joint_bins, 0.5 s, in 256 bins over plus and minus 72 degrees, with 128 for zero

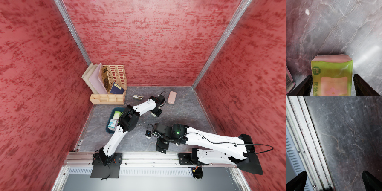R joints 69 77 59 -58 -2 -6, 91 -53 131, 5 23 -97, 97 -25 -1, 89. L joints -45 140 117 -54 -1 -3, 370 -65 20, 17 -14 -98, -68 -74 -1, 66. Camera -50 58 797, 63 -1 -77, 0 -100 1

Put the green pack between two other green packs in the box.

128 128 128 128 128 128 255 128 128 128 128 128 128 155
